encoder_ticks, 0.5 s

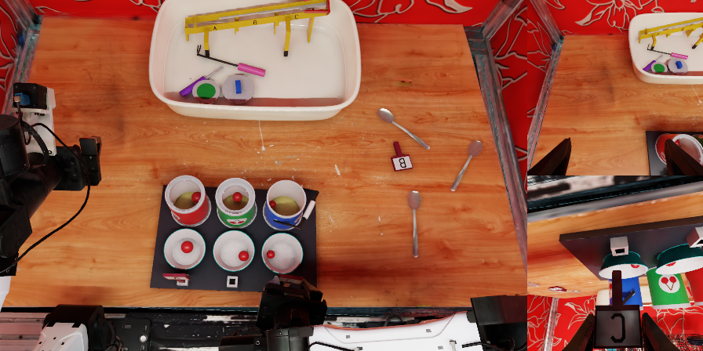R joints 95 93 62 -67 41 -74, 90 -51 105, 67 -4 -74, 13 99 6, 41. L joints 0 53 62 -49 -1 0, 275 303 267, 77 0 -64, 0 -100 -1, 80. Camera -12 18 860, 38 -3 -93, 1 -100 3
3133,3101,2750,1289,2517,1206,41,2045,2647,2753,1486,2040,2052,80

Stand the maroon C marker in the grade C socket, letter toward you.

3141,3117,2742,1316,2549,1142,0,2045,2647,2753,1486,2040,2052,81
